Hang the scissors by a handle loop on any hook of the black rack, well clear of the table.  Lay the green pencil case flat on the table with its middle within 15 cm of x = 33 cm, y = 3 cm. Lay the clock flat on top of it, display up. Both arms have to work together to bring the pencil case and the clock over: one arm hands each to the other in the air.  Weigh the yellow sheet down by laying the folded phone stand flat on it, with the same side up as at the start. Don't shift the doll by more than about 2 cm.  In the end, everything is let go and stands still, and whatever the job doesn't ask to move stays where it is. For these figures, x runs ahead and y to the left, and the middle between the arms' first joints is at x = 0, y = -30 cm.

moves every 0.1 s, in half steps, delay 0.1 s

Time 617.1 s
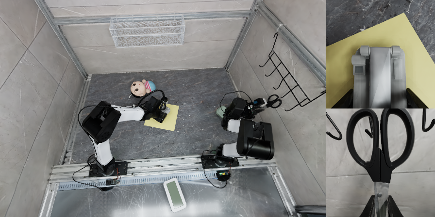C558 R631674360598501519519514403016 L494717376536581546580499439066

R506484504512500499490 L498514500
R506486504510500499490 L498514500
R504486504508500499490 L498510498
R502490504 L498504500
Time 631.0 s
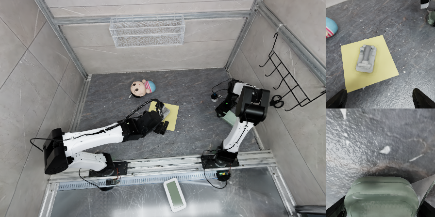C558 R598720382501600499574500568088 L494680347538564567587500451088

R500500498500500500460
R500500498500500500460
R500500498500500500460
R500500498500500500460
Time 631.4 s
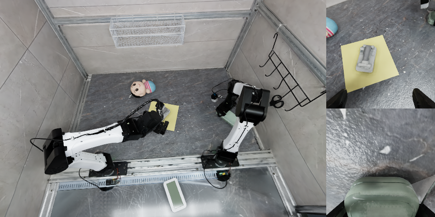C558 R597720382501600499574500567076 L494681347538564567587500451088

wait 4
R500486498
R498472498
R486454499500506500490
R472434500498512500490
R448428504500522498490
R431428510502532496490
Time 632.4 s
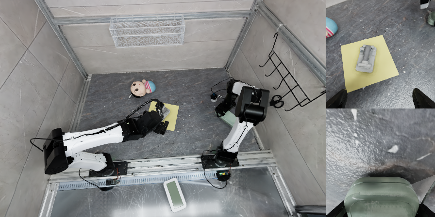C558 R593717381500600496576503565077 L494681347538564567587500451088

R421436508502540496490
R421442506500546496490
R423444506502550496490
R423444506504552496490
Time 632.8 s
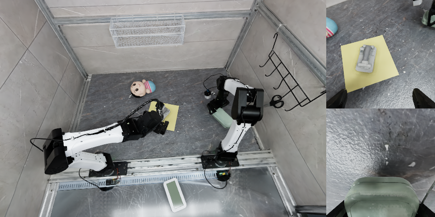C558 R581713381501600494584503554077 L494680347538564567587500451088

R423444506504552496490
R421442508504552496490
R421442508506552497490
R419444507506552497490
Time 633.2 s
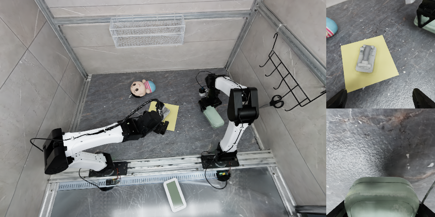C558 R566708381502600494594500533077 L494680347538564567587500451088

R420450501504552498490
R420452501504552498490
R420456501502552498490
R418462501502552498490
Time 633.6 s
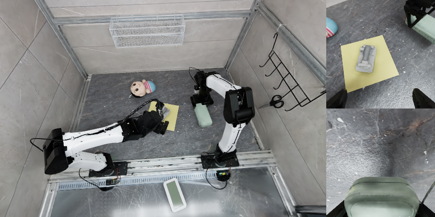C558 R552703381502600496599499513077 L494680347538564567587500451088

R418466501500552498490
R418468499500552498490
R418466499502552498490
R418464497502552498490
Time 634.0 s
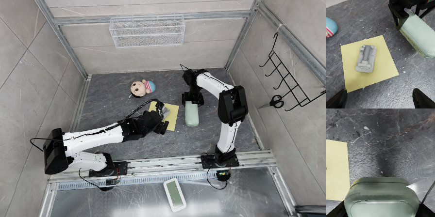C558 R537700380501600495600498492077 L494680347538564567587500451088

R420464497502552498490
R426468498502550498490
R446474498502542498490
R458476499502536498490
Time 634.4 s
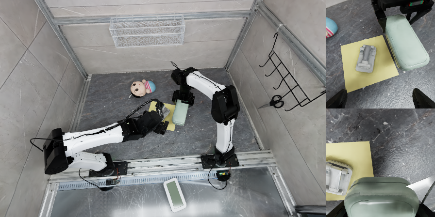C558 R524697379501600496596498472077 L494680347538564567587500451088

R464476499502530498490
R466476503504526498490
R468478503504522498490
R474480502504518498490
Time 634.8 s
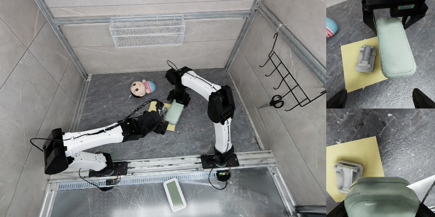C558 R519696378501600496592497460077 L494680347538564567587500451088

R484482505504514498490
R485482507504512498490
R485482507504512498490
R481480509506512498490
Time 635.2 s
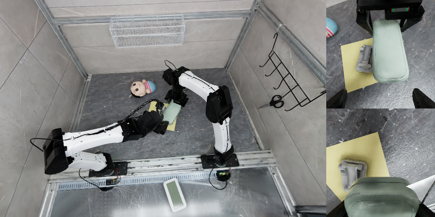C558 R516695378501600496589497454077 L494680347538564567587500451088

R481482507506510498490
R485482507506508498490
R493484509506506498490
R497484510504504498490
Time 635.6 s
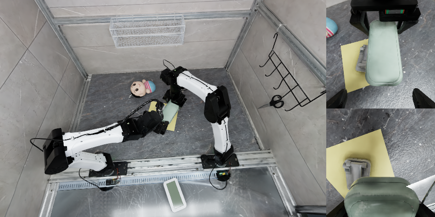C558 R514695377501600496587497451077 L494680347538564567587500451088

R499484510
R499484510
R499486510
R501488510
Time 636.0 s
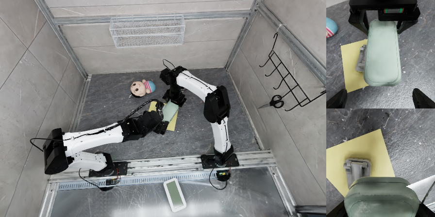C558 R513694377501600497587497450077 L494680347538564567587500451088

R502494506
R502498504
hold
hold
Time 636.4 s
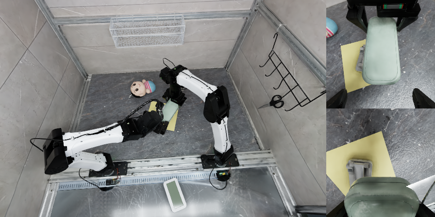C558 R514693378502600498587497450077 L494680347538564567587500451088

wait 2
L503504506
L507510511
L516520523
L521528534
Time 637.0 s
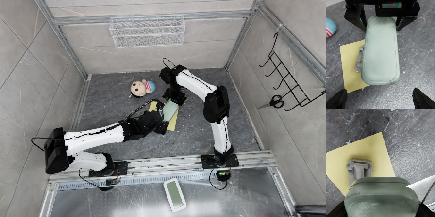C558 R514693378502600498587497450077 L495682347538564567587500450088

L525532542
L521528542
L519520538
L514508527
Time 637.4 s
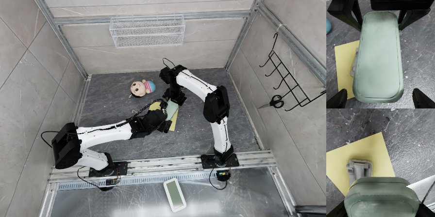C558 R514693378502600498587497450077 L498688352537566566587501451088

L510508523
L508508521
L506510521
L506512521
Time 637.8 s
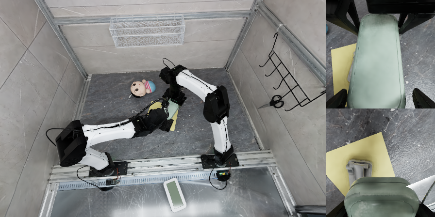C558 R514693378502600498587497450077 L501690355538565566587500450088

L506510521
L504508520
L504508520
L503504516
